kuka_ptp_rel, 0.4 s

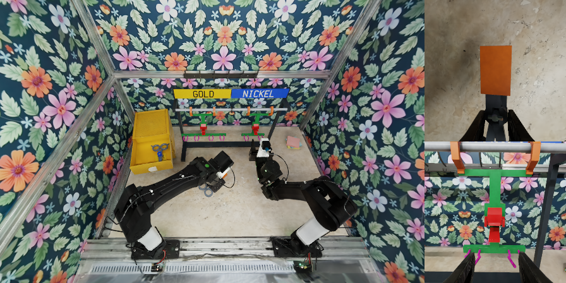R joints 30 93 33 72 29 -6, 412 -164 238, 99 0 16, 0 -100 1, 49. L joints -50 91 76 -56 -9 2, 251 50 145, 32 -14 -94, -75 -65 -16, 24. Camera -117 68 886, 63 -1 -77, -1 -100 0

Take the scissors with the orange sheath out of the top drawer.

R: GRIP(50.7)
L: PTP_REL {A1 -3.41, A2 4.10, A3 -4.19, A4 8.73, A5 0.46, A6 1.30}
L: GRIP(10.5)
